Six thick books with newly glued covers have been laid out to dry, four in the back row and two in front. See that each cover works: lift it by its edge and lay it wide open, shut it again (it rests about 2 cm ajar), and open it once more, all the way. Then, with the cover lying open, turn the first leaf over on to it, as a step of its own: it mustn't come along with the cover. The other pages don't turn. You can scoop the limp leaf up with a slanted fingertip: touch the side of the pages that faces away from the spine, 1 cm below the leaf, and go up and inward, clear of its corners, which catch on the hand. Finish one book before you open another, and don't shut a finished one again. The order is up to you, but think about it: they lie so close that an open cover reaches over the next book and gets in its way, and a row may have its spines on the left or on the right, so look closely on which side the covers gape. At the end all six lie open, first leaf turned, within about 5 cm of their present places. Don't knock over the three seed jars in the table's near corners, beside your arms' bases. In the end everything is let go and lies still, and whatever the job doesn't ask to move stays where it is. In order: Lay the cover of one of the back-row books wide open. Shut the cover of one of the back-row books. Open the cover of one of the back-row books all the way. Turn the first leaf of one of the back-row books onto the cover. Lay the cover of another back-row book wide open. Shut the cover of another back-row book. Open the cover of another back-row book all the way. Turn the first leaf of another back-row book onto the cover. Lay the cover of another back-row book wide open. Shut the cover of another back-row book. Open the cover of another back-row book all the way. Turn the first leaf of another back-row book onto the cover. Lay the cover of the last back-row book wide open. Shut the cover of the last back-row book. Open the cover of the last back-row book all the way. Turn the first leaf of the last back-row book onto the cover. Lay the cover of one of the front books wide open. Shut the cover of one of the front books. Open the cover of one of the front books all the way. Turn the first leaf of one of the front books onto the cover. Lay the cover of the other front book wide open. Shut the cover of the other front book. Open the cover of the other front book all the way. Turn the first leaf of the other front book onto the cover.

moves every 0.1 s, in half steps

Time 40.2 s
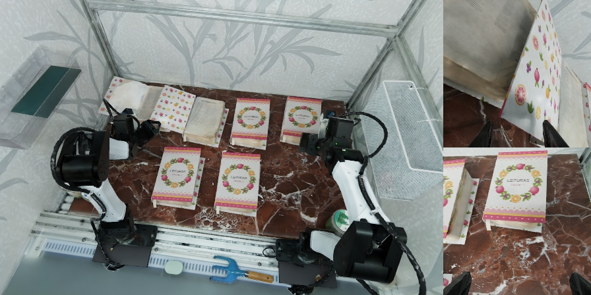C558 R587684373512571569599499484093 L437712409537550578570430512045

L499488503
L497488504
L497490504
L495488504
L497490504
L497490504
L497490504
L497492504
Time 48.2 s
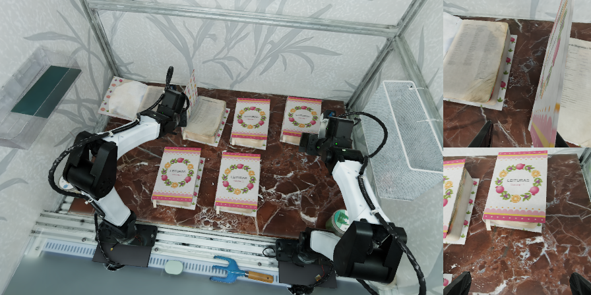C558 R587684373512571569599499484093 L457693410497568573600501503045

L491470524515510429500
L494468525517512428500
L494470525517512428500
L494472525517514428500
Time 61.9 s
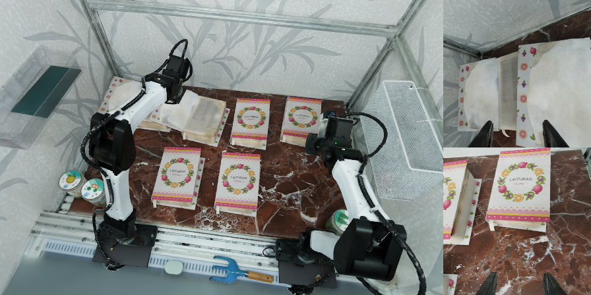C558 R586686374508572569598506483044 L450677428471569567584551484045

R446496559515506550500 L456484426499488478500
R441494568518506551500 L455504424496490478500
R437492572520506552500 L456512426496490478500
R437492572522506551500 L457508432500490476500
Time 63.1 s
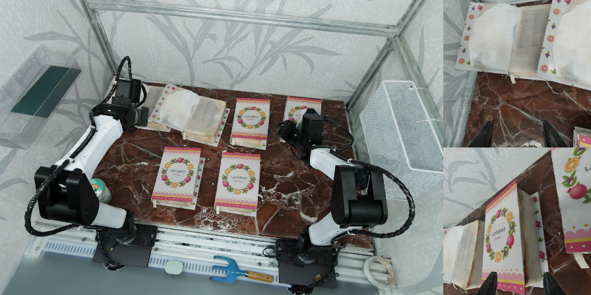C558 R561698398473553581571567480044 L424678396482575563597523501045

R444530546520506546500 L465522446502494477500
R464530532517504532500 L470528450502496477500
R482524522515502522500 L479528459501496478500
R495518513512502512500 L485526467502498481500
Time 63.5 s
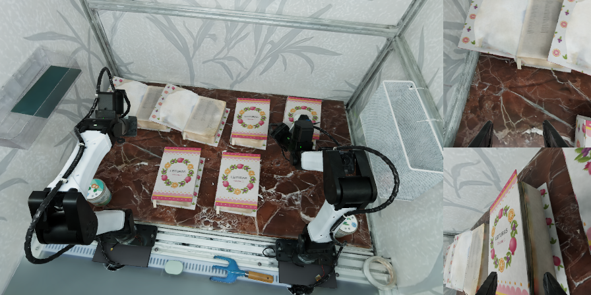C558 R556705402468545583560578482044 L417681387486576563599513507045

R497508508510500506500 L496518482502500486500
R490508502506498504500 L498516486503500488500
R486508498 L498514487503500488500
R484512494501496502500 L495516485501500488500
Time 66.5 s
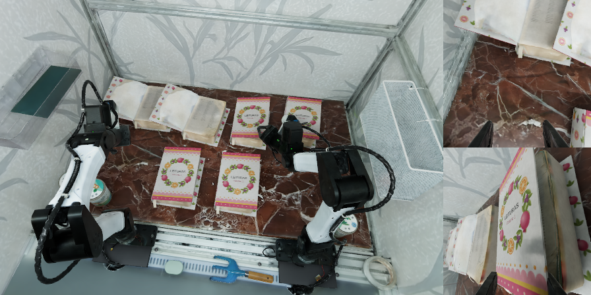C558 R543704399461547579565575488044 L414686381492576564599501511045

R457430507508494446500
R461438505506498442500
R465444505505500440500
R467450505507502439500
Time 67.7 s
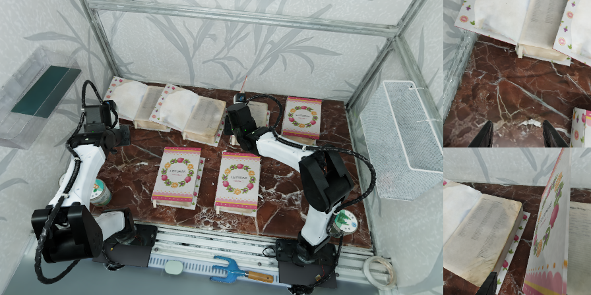C558 R514690403489556582599507509044 L414686381492576564599501511045

R476496516505488440500
R475498516503484441500
R472502515501484442500
R470506516499482441500
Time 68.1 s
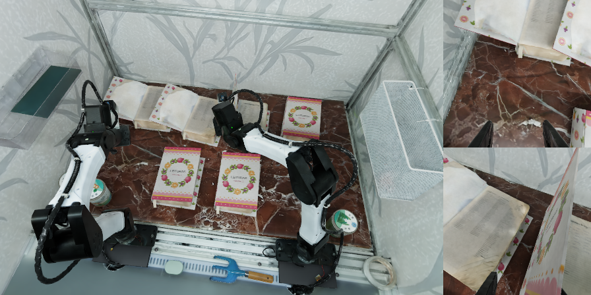C558 R507692405494556582596482519044 L414686381492576564599501511045

R468510517497480442500
R467516515494480441500
R468520513492480442500
R469526510490480441500
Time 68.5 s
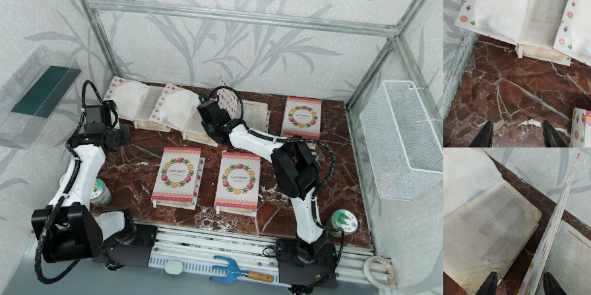C558 R498695408498559581586460532044 L414686381492576564599501511045

R470530507490480441500
R474534506490482441500
R478536504490482441500
R483534501492486442500
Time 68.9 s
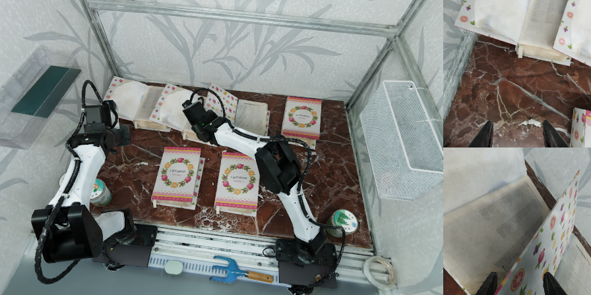C558 R489702410503563578569443544044 L414686381492576564599501511045

R489528501492488446500
R496520502495492452500
R503514501496494458500
R510508502498496463500
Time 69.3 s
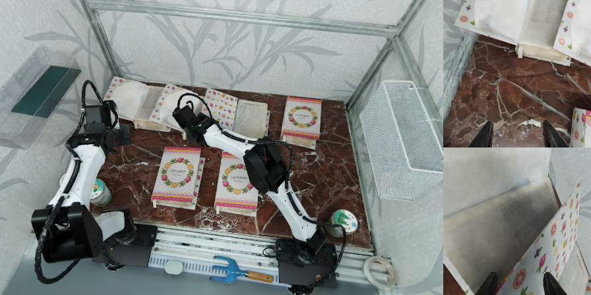C558 R485707410509564577554432550044 L414686381492576564599501511045

R512504501499498470500
R510502502501500473500
R508502503501500473500
R505504502501500475500
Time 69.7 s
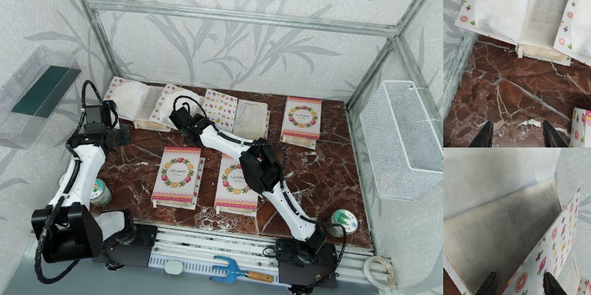C558 R484709410513563577547428551044 L414686381492576564599501511045

R506506499500500476500
R513502498500502480500
R515498499499502485500
R518492500500504487500
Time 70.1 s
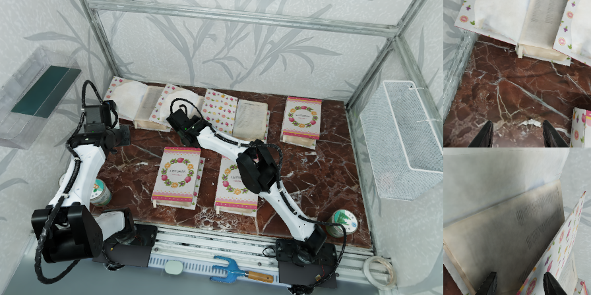C558 R483711410515562577542426552044 L414686381492576564599501511045

R516490501499504489500
R516490501500504491500
R516492501500504491500
R513498500500502491500
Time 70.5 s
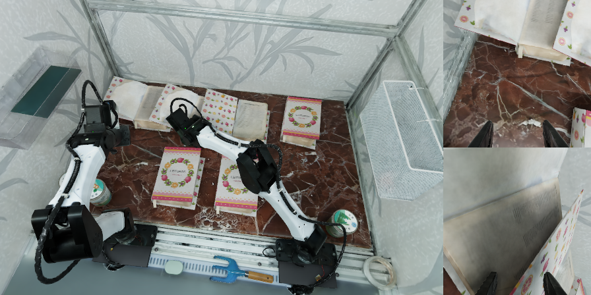C558 R484710410517562577541425552044 L414686381492576564599501511045

R510496502499502494500
R505498502
R503500501
hold
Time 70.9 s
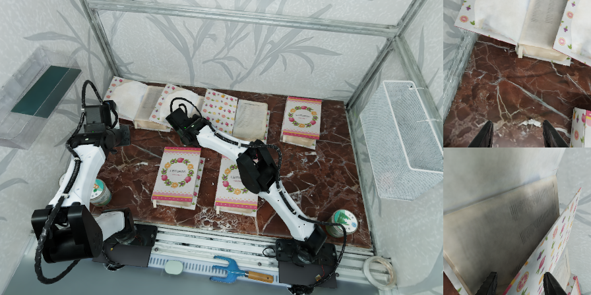C558 R485709410519562576539424552044 L414686381492576564599501511045

hold
hold
R511478499502504513500
R522454496503506525500
R531434494505510539500
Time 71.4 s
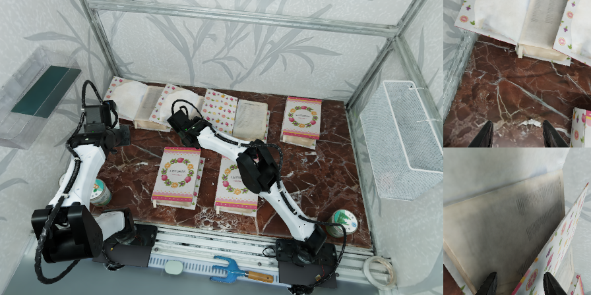C558 R487711408519563575541425552044 L414686381492576564599501511045

R535398499510514553500
R536388505514518562500
R533394504516520567500
R539404504519524568500
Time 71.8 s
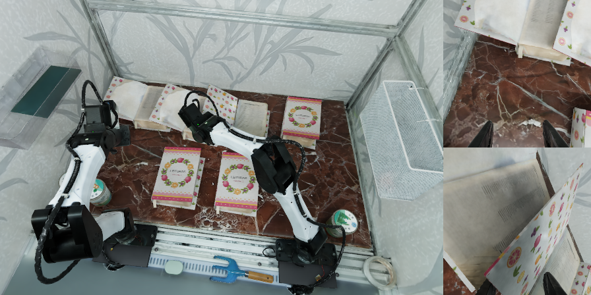C558 R494702407512565575560435547044 L414686381492576564599501511045

R545410505521526568500
R549414506521528568500
R549414506521528568500
R549418501521528568500
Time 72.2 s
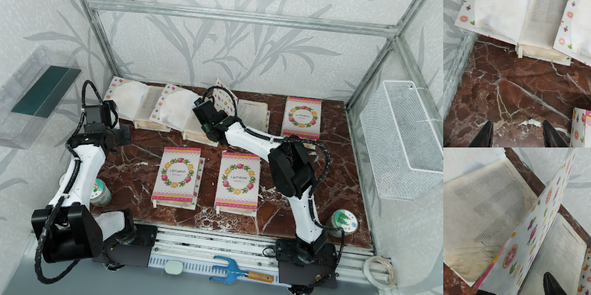C558 R502696405506564577579450535044 L414686381492576564599501511045

R548422499521528568500
R547430496519528568500
R545434497519528568500
R542442496517528569500
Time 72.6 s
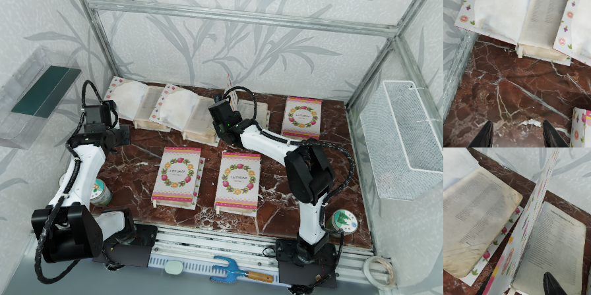C558 R512692403503561579594471520044 L414686381492577564599501511045

R540444496515526570500
R540450496512524572500
R540454496511522570500
R540460496509518571500
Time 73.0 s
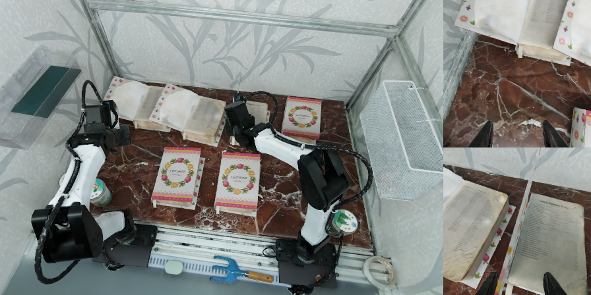C558 R520692402498561579600496505044 L414686381492577564599501511045

R539466495507516572500
R539476495506512573500
R539482495505508571500
R538490495505506571500
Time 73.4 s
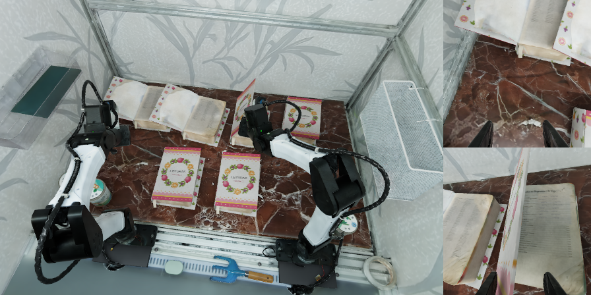C558 R531696401490562578597524493044 L414686381492577564599501511045

R536494496506502570500
R528496498507500572500
R523496498509498571500
R512490501514496571500
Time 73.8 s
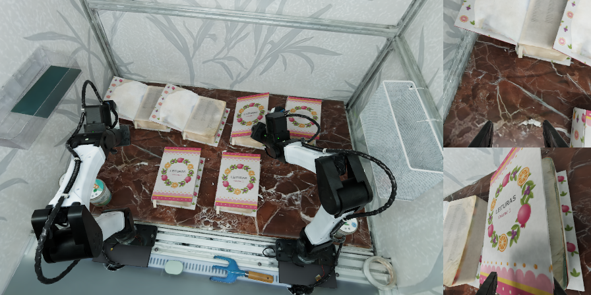C558 R541704399479561576585550484044 L414686381492577564599501511045

R504486505516496567500
R492476506518494551500
R488482508517494545500
R489486505517494541500
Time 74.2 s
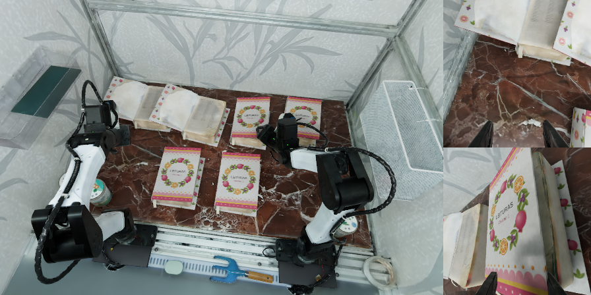C558 R544707399468554578572568483044 L414686381492577564599501511045

R493490503516494539500
R492488502513494532500
R488482503515492522500
R485478505514492516500
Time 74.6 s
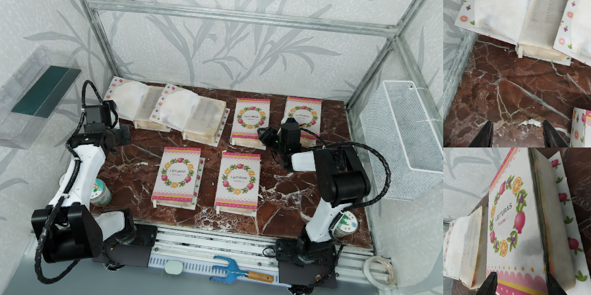C558 R545710400463549579563576483044 L414686381492577564599501511045

R486480502514492511500
R490484498511492510500
R497486495511494508500
R502490495510494506500
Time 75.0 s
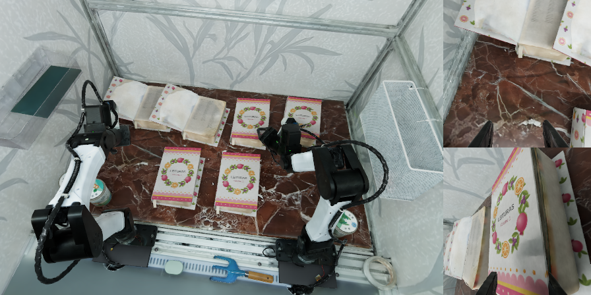C558 R545710400462546580561577485044 L414686381492577564599501511045

R502492495509494505500
R499492494507494506500
R497492493506494504500
R497492493506494504500
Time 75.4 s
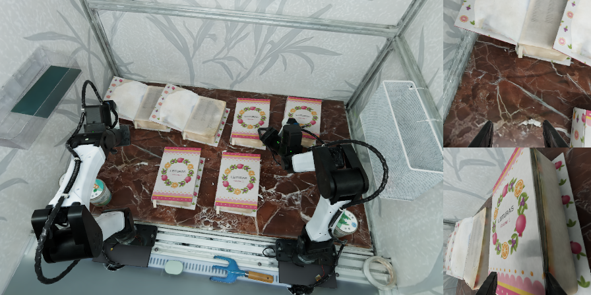C558 R546710400461545580561578486044 L414686381492577564599501511045

R497492493506494504500
R497492493506494504500
R496492495504496503500
R495492498
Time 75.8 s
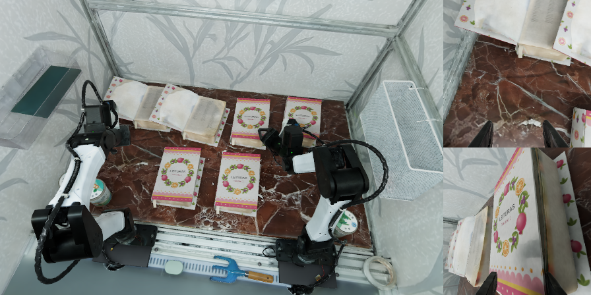C558 R546710400459544580560579487044 L414686381492577564599501511045

R495492498
R497494499
R498494501
R498494501
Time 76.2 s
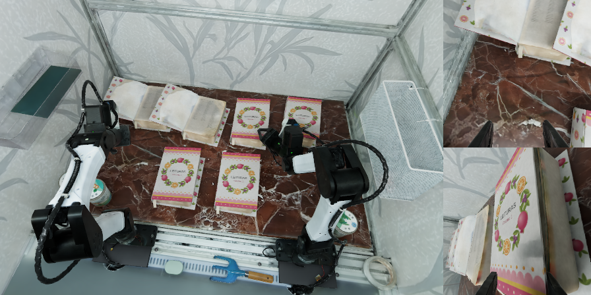C558 R545710399459543580560579488044 L414686381492577564599501511045

R500494500
R500494500
R500494500
R500494500
R500494500
R500494500
R500494500
R501496502
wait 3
R502478499
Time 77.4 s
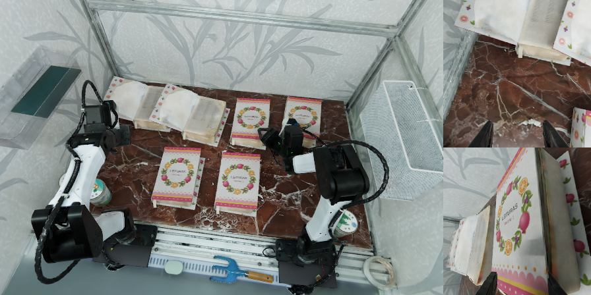C558 R545709399459543580560579488044 L414686381492577564599501511045

R504454498
R490446502501498484500
R477448507503496468500
R463456511500496453500
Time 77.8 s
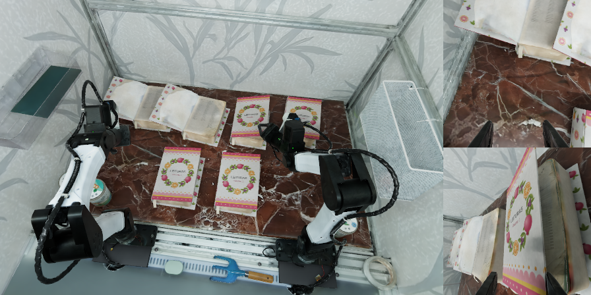C558 R544700399461544581566575490044 L414686381492577564599501511045

R454462506499496447500
R454466506500498443500
R458470504500500443500
R459476506500500440500
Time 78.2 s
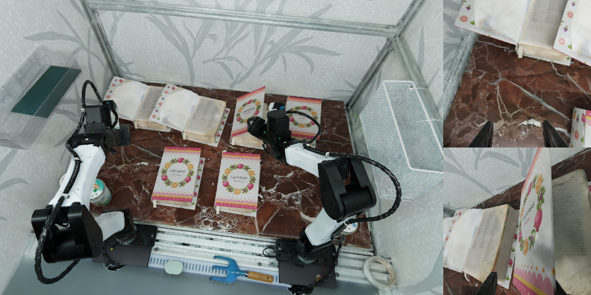C558 R533693401469550581582557496044 L414686381492577564599501511045

R459478506502500439500
R459484506504500438500
R460496510502500439500
R464512513501498437500
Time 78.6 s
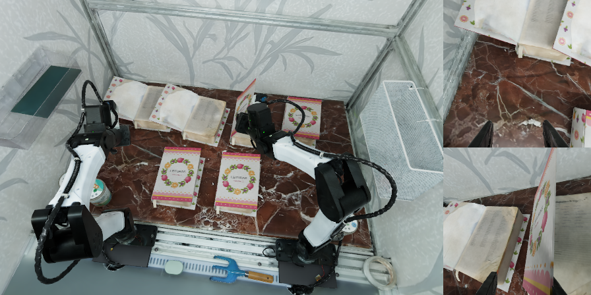C558 R523686401480552583594534502044 L414686381492577564599501511045

R467520514501496437500
R468522513501494437500
R467522514500492438500
R466522516500488438500
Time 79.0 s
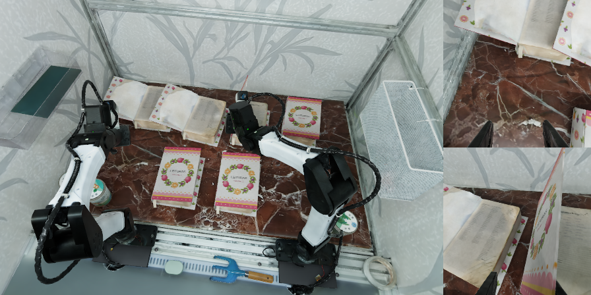C558 R515686403489554584599507508044 L414686381492577564599501511045

R466526516498486439500
R464530517496484440500
R462534518494482441500
R459538517492480442500
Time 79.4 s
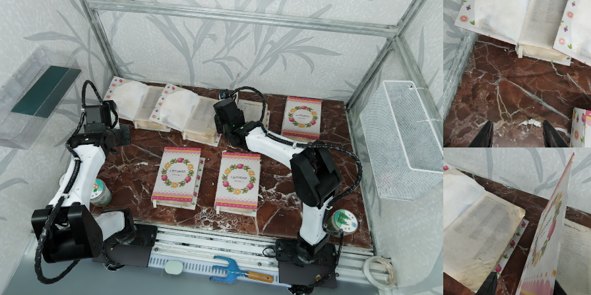C558 R508687405495555583597482518044 L414686381492577564599501511045

R459542517492480442500
R457550516490480441500
R456554514488480442500
R456562510485480441500
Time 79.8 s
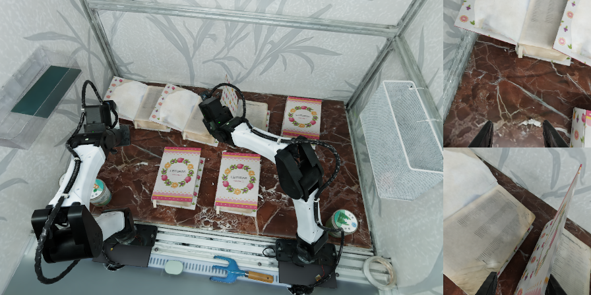C558 R499691408498557582586459530044 L414686381492577564599501511045

R459566506485480441500
R462568505485480441500
R466572503484482439500
R472570502487484440500
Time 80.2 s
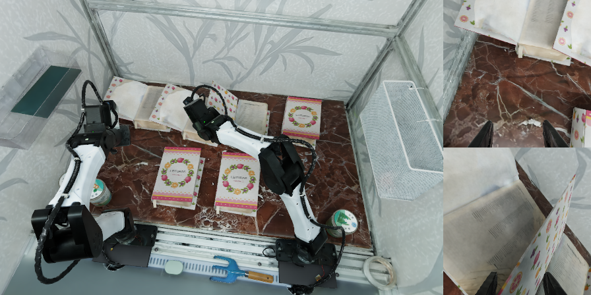C558 R491697410503561579570442542044 L414686381492577564599501511045

R478564501488486446500
R488560499490490451500
R496552500491494458500
R497546499494496463500
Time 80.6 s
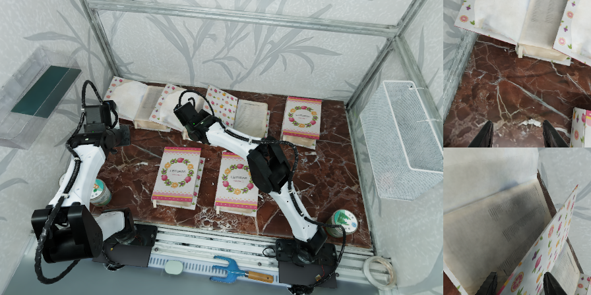C558 R487703410509562578555432548044 L414686381492577564599501511045

R499542498494498469500
R499540498495498471500
R499540498496500473500
R497542499497500475500
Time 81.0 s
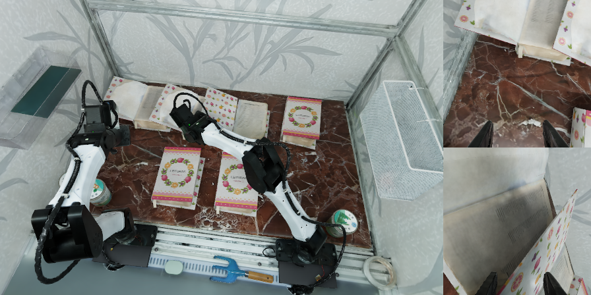C558 R485705410513562578547427550044 L414686381492577564599501511045

R499542498496500478500
R504536498498500481500
R506530499497502484500
R506526499498502487500
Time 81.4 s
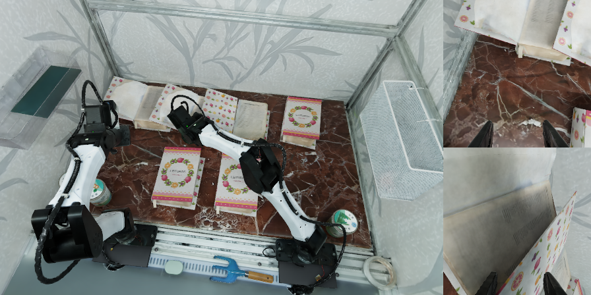C558 R484706410515561578542425551044 L414686381492577564599501511045

R506526499498504490500
R506528499498504490500
R506528499498504490500
R508526498498504492500
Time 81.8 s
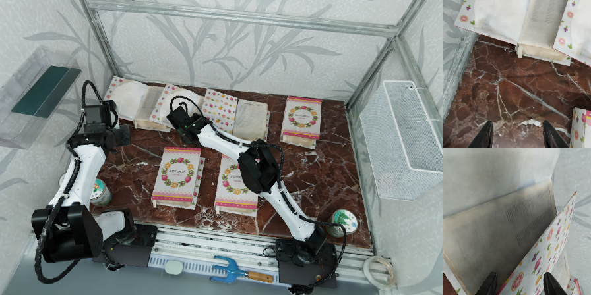C558 R484708410517561577541424551044 L414686381492577564599501511045

R508518498499504494500
R506506499
hold
hold
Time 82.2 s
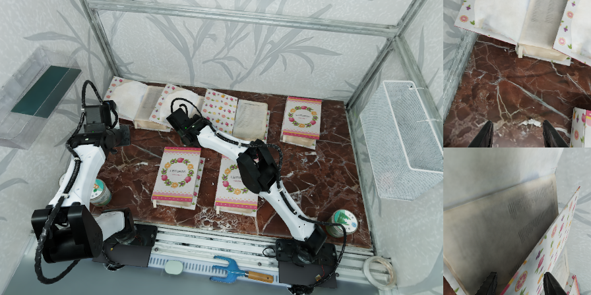C558 R485709410519561577539423551044 L414686381492577564599501511045

hold
hold
R494480469
R492458437
